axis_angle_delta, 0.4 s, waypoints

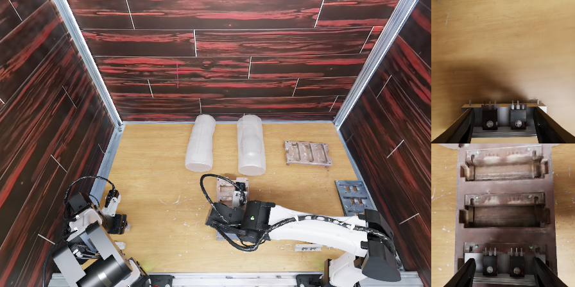R 174 -2 151, 50 7 -87, -2 -100 -9, 61. L 202 435 24, 33 -2 -94, -6 -100 1, 61. Camera -111 57 890, 63 0 -78, 0 -100 -1

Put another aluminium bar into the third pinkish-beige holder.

right position: 0.0 0.0 1.6; rotation: -0.90 0.43 0.00 1.3; gripper: 6.2
left position: 0.0 0.0 0.0; rotation: -0.87 -0.32 -0.38 0.1; gripper: 6.2
